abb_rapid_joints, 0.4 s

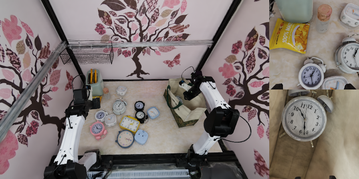R joints -6 102 95 -70 0 -35, 381 -344 190, 23 -3 -97, 47 -87 14, 33. L joints 7 65 63 -45 2 2, 317 332 250, 69 4 -72, 6 -100 0, 70. Camera -116 60 891, 64 -1 -77, -2 -100 -1
T_ROB_R: MoveAbsJ [-6.0,101.9,95.4,-70.0,0.4,-35.2], vmax, fine, tool0;
T_ROB_R: g_MoveTo 32.8;
T_ROB_L: MoveAbsJ [7.3,64.7,62.6,-44.7,2.4,1.8], vmax, fine, tool0;
T_ROB_L: g_MoveTo 69.6;

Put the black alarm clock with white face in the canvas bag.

T_ROB_R: MoveAbsJ [3.1,97.9,109.8,-86.9,1.9,-6.6], vmax, fine, tool0;
T_ROB_R: g_MoveTo 20.3;
T_ROB_L: g_MoveTo 70.2;
